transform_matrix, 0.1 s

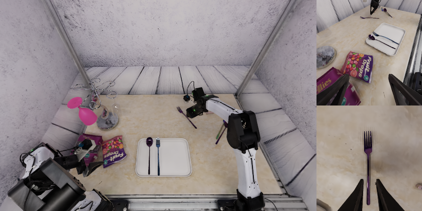R 515 -150 53, 34 21 -92, 51 -86 0, 28. L 199 355 151, 46 -68 -57, -82 -57 0, 83. Camera -60 63 800, 66 0 -75, 0 -100 -1
right matrix: 0.791 0.512 0.336 0.515 0.469 -0.859 0.205 -0.150 0.394 -0.005 -0.919 0.053; gripper: 0.028
left matrix: 0.328 -0.824 0.463 0.199 -0.471 -0.567 -0.676 0.355 0.819 0.003 -0.573 0.151; gripper: 0.083

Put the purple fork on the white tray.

right matrix: 0.791 0.511 0.338 0.517 0.469 -0.860 0.203 -0.145 0.394 -0.002 -0.919 0.045
left matrix: 0.328 -0.824 0.463 0.198 -0.470 -0.567 -0.677 0.355 0.820 0.005 -0.573 0.151; gripper: 0.084
